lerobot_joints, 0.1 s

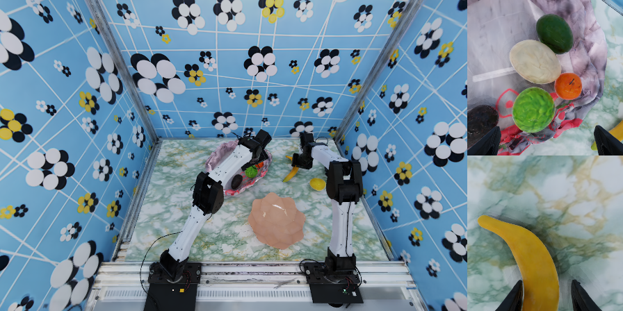R joints 3 132 103 -42 -1 14, 520 -283 20, 32 2 -95, -18 -98 -9, 47. L joints -38 143 142 -66 -13 -61, 472 -19 121, 43 -7 -90, 38 -89 25, 92. Camera -123 72 888, 64 0 -77, 0 -100 -1
{"right_j1.pos": 2.6, "right_j2.pos": 132.5, "right_j3.pos": 103.1, "right_j4.pos": -41.5, "right_j5.pos": -1.1, "right_j6.pos": 13.6, "right_grip.pos": 50, "left_j1.pos": -37.8, "left_j2.pos": 142.8, "left_j3.pos": 142.3, "left_j4.pos": -65.8, "left_j5.pos": -12.7, "left_j6.pos": -61.3, "left_grip.pos": 99}

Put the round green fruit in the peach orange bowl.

{"right_j1.pos": 2.6, "right_j2.pos": 128.7, "right_j3.pos": 104.4, "right_j4.pos": -46.3, "right_j5.pos": -1.1, "right_j6.pos": 13.5, "right_grip.pos": 52, "left_j1.pos": -37.4, "left_j2.pos": 148.1, "left_j3.pos": 142.8, "left_j4.pos": -65.8, "left_j5.pos": -12.0, "left_j6.pos": -60.2, "left_grip.pos": 100}
